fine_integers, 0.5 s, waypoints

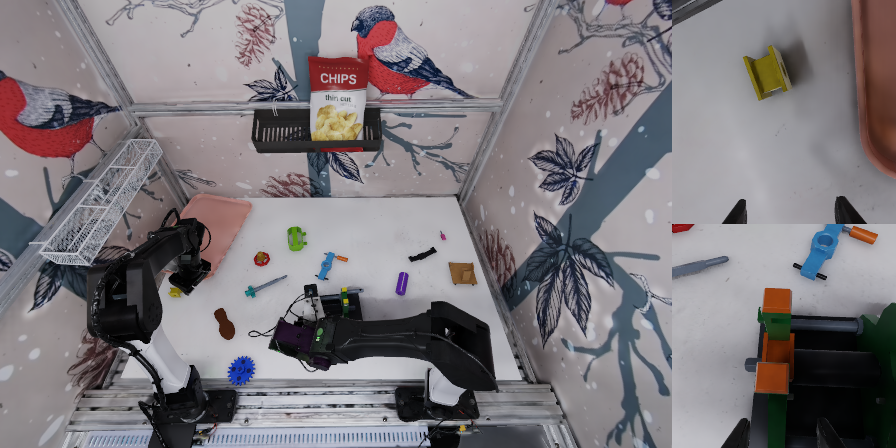R 185 3 115, 68 10 -72, 14 -99 -1, 33. L 313 389 69, -5 28 -96, 92 -36 -15, 48. Camera -127 -58 881, 64 0 -77, -1 -100 -1
18465,349,11495,-28533,-1870,-11389,3282,31317,38853,6947,-23867,-15929,-1716,4828

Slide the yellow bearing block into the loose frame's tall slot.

18046,-5107,18325,-28208,-1524,-11815,3366,32068,44393,5639,-19811,-19038,-5121,4874
